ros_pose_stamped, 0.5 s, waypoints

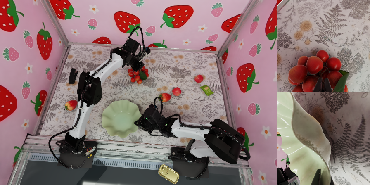R 141 -6 59, 20 68 -71, -22 -67 -71, 8. L 497 -7 117, 33 -45 -83, -80 -60 1, 5. Camera -137 -30 959, 47 3 -88, 7 -100 1
right_pose: {position: {x: 0.1411, y: -0.0058, z: 0.0590}, orientation: {x: -0.912, y: 0.143, z: -0.052, w: 0.380}}
right_gripper: {position: 0.0083}
left_pose: {position: {x: 0.4966, y: -0.0068, z: 0.1166}, orientation: {x: 0.856, y: -0.424, z: 0.262, w: 0.135}}
left_gripper: {position: 0.0055}

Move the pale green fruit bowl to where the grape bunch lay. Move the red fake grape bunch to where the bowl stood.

right_pose: {position: {x: 0.1386, y: -0.0036, z: 0.0574}, orientation: {x: -0.907, y: 0.134, z: -0.053, w: 0.396}}
right_gripper: {position: 0.0000}
left_pose: {position: {x: 0.5009, y: -0.0106, z: 0.1086}, orientation: {x: 0.862, y: -0.409, z: 0.268, w: 0.133}}
left_gripper: {position: 0.0000}
